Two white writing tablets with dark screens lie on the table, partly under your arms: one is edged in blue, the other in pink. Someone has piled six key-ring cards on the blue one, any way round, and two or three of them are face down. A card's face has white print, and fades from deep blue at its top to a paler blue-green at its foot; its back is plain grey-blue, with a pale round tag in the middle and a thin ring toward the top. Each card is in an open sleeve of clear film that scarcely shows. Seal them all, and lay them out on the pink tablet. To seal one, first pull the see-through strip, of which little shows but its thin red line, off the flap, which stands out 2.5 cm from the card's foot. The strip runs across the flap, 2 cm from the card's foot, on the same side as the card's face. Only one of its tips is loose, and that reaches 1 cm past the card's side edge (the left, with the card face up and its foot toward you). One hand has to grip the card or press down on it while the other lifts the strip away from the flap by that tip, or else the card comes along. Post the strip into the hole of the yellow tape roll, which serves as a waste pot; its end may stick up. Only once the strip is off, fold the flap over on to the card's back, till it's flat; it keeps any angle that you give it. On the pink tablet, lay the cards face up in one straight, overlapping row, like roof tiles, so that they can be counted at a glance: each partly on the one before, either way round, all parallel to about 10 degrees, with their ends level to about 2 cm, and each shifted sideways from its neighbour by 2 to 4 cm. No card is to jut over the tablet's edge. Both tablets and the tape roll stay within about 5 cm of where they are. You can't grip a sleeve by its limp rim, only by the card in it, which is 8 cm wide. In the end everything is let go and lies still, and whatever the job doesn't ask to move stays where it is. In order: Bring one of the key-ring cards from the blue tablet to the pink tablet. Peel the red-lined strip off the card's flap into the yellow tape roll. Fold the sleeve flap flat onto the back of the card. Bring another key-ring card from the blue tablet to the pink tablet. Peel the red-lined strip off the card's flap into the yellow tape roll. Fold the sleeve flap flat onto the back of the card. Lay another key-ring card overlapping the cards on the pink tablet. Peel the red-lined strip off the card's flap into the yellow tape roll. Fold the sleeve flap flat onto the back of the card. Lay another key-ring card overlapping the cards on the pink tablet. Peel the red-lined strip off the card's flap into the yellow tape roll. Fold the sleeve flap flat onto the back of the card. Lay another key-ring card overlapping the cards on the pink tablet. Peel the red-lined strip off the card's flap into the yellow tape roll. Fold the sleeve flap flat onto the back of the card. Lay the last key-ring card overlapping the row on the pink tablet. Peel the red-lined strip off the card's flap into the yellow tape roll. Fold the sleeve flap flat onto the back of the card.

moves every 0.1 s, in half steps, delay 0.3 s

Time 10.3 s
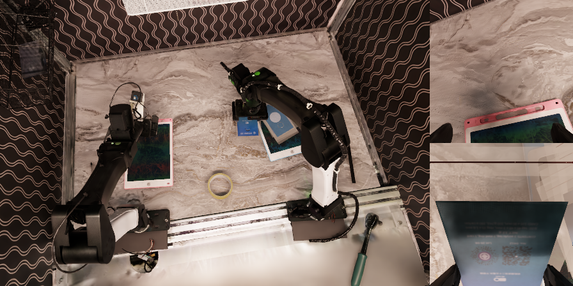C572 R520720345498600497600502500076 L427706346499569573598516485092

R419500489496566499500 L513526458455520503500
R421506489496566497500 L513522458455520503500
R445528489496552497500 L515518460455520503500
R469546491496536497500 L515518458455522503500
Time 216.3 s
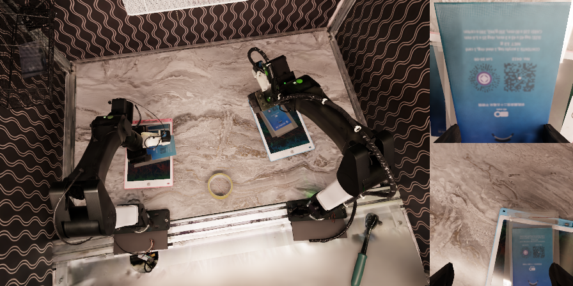C572 R534703358481591537590500544090 L431717315517599503518499402075

R561584425439500474500 L490498515514512500490
R559584426443502475500 L497498516510506500490
R556580430445502477500 L500498514508502499490
R551574433449502478500 L500498512506500499490
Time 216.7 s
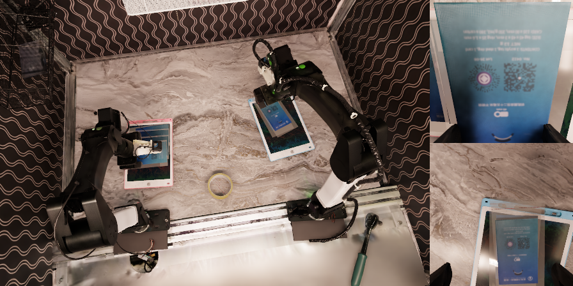C572 R540705360488596526591499542092 L424719313515598509508508401075

R549570435449502479500 L500498512506498499490
R549570433451502480500 L501498508
R549570433451502480500 L501498506
R546566428453500480500
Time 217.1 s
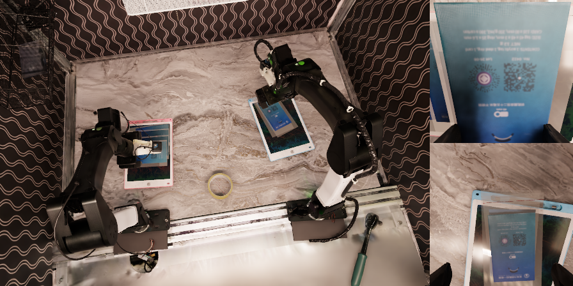C572 R543708360492598520591499541092 L424719314514598511505510401075

R542560430455500480500
R540556428454500482500
R538554429456500483500
R538556429456500483500
